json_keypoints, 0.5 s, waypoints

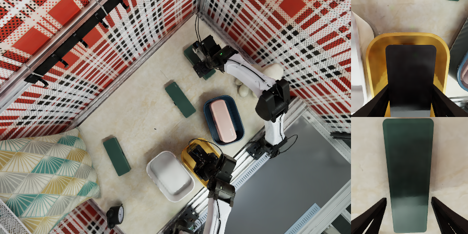R 515 -353 30, 25 -3 -97, -9 -100 1, 85. L 174 -11 88, 26 -3 -96, -6 -100 2, 68. Camera 400 -42 882, 2 -2 -100, -69 -72 0
{"right": {"points": [484.4, -349.1, 145.7, 519.1, -300.9, 28.9, 510.1, -405.5, 30.3]}, "left": {"points": [142.9, -7.6, 203.5, 171.5, -55.3, 88.5, 176.9, 32.4, 87.0]}}

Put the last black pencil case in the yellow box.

{"right": {"points": [486.7, -349.4, 138.1, 521.8, -301.0, 21.4, 512.4, -406.5, 22.9]}, "left": {"points": [141.9, -5.2, 196.3, 170.5, -44.2, 80.7, 174.6, 27.7, 79.9]}}
